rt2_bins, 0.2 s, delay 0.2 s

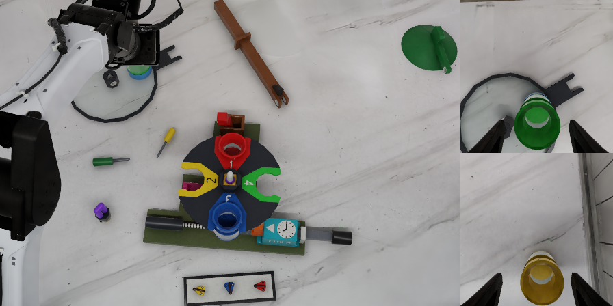R 252 -481 69, 49 -1 -87, -5 -100 -2, 72. L 544 179 80, 49 0 -87, 0 -100 0, 65. Camera -10 16 853, 41 -1 -91, -1 -100 1

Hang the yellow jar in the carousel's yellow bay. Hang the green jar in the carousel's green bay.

0 128 128 128 128 129 128 55 128 128 128 128 128 128 74
